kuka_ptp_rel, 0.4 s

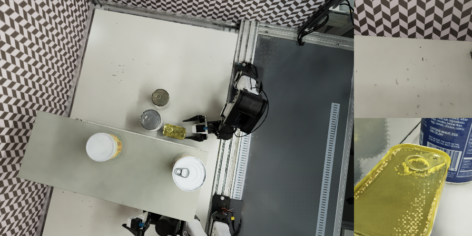R joints 77 123 16 84 61 16, 207 -51 27, 95 25 -20, 27 -96 7, 68. L joints -2 91 14 68 -6 -1, 379 316 120, 98 9 -16, 9 -100 0, 95. Camera 232 4 1038, 3 -9 -100, -98 -18 -1

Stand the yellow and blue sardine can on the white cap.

R: PTP_REL {A1 0.02, A2 0.22, A3 0.01, A4 -0.01, A5 0.00, A6 0.18}
R: GRIP(68.3)
